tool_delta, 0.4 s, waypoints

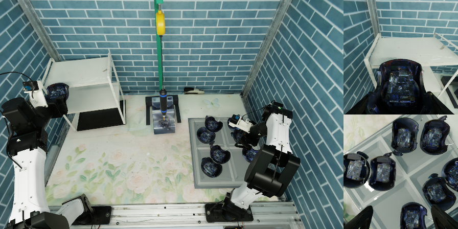R 327 724 436, -34 91 23, 53 -1 85, 84. L -455 511 486, -11 21 97, 99 -2 12, 76. Camera 896, 1 78 62, 100 -1 0

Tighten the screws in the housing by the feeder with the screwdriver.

R658456492509555493499 L391609466446502512488
